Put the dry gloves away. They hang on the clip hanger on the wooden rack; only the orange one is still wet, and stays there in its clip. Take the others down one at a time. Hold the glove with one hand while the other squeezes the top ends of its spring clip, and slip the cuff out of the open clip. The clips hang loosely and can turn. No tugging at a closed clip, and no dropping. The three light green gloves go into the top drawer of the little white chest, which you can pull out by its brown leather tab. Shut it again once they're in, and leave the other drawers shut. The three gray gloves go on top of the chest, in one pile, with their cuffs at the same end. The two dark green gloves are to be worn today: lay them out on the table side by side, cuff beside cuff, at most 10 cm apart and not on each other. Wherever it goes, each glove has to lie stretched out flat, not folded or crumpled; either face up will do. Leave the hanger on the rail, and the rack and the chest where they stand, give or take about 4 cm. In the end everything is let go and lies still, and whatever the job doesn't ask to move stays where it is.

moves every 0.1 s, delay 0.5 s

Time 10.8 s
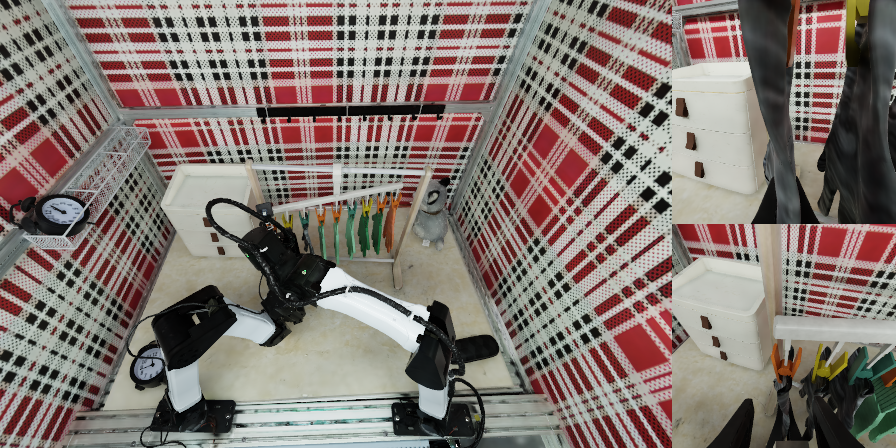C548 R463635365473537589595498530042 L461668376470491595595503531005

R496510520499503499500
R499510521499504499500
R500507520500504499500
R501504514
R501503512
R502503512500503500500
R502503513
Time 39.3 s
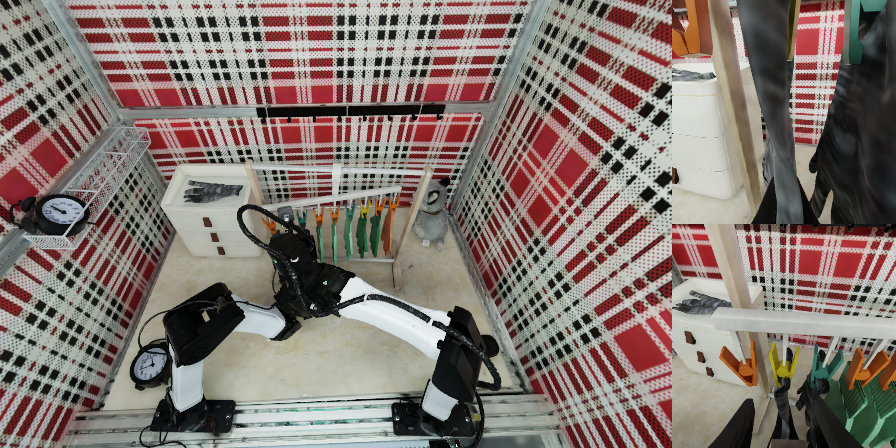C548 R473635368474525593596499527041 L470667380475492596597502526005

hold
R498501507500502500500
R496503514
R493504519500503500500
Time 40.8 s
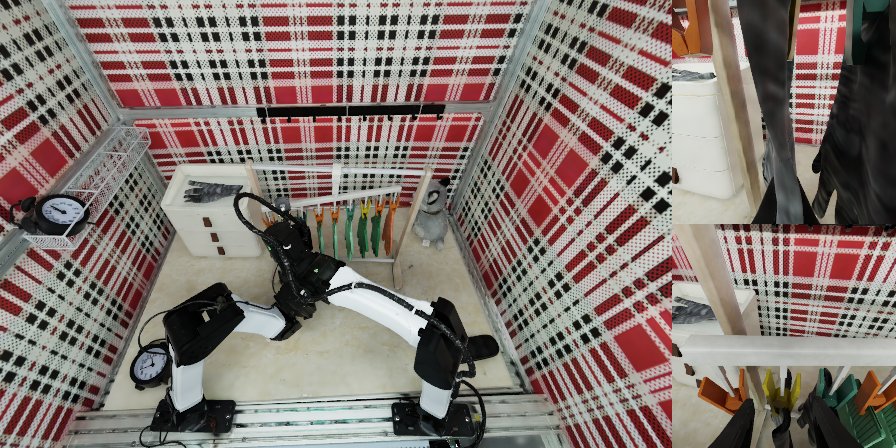C548 R471636376479524595597499522041 L470667380475492596597502526005

R494507512
R495508508
R496507506
R496506506
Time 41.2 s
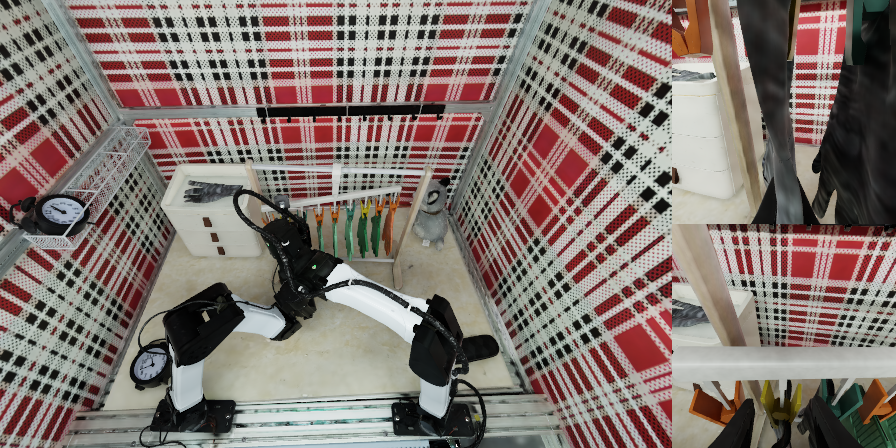C548 R470636379480524595598500521041 L470667380475492596597502526005

R496506506
R496506505499501500466
R496506504499501500466
R497505502499500500481
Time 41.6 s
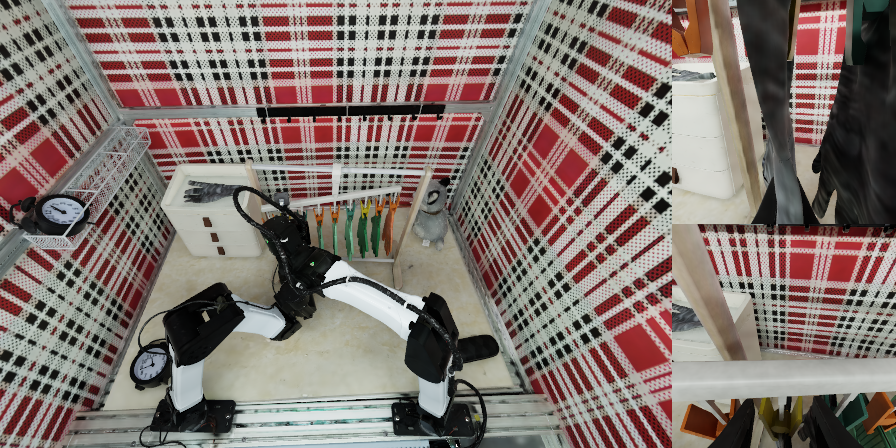C548 R470636380480524595598500520041 L470667380475492596597502526005

R492509498499498498489
R493509498499497499489
R493508498499497499489
R493508497499497499490
R493508497499497499490
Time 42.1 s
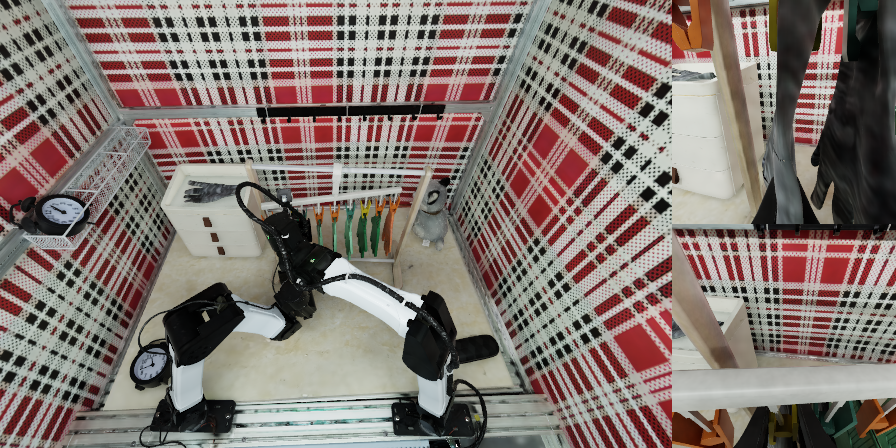C548 R472635383484523596599501516019 L470667380474492596597502526005

R493507498499497499490
R494507498499497499490
R494508497498497499490
R494508497498498498490
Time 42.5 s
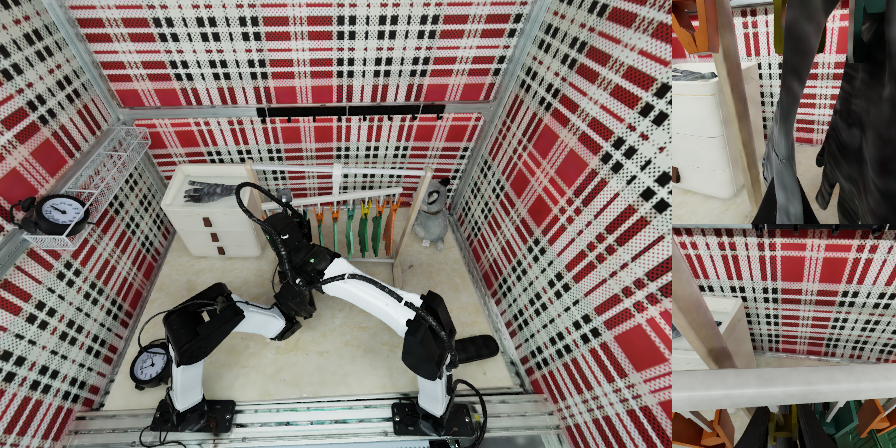C548 R472635383484523596599500516019 L470667380474492596596502526005

R495508497498498498490
R495508497498498498490
R495508497498497498490 L501504500
R495508497498498498490 L501507500499501501496
R495508497498498498490 L500508500
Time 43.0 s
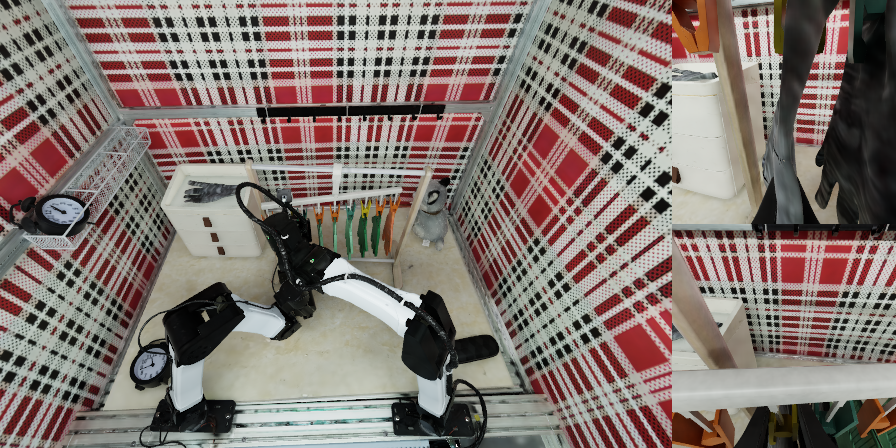C548 R471635383484522596599501516019 L469667380474492596596502526005

R495507498498498498490 L500512500498501503496
R495508497498498498490 L501515500497501504496
R495508497498498498490 L501516500497501504496
R495507498498498498490 L501519500497501504496
R495508497498498498490 L501522500496501505496
R495507497498498498490 L500524500496501506496
R495507497498497498490 L500527500495501506496
R495507497498497498490 L500529500494501507496
R495507497498497498490 L500530499494500508496
R495507497498497498490 L500530500494500508496
R495507497498497498490 L500530500494500507496
R495507497498497498490 L499528499494500507496
